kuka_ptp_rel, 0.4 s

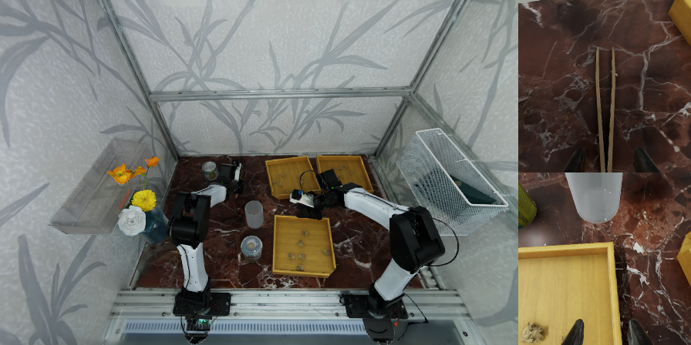R joints 23 100 68 -34 -35 -53, 322 -65 101, 8 66 -75, 99 -13 0, 35. L joints -9 113 70 -1 1 1, 503 214 59, 68 -14 -72, -19 -98 0, 35. Camera -125 69 888, 64 4 -76, 2 -100 -3

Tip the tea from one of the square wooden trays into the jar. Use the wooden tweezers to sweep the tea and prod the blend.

R: PTP_REL {A1 -2.27, A2 2.17, A3 0.03, A4 0.52, A5 -1.82, A6 -3.22}
R: GRIP(33.6)
L: GRIP(34.4)
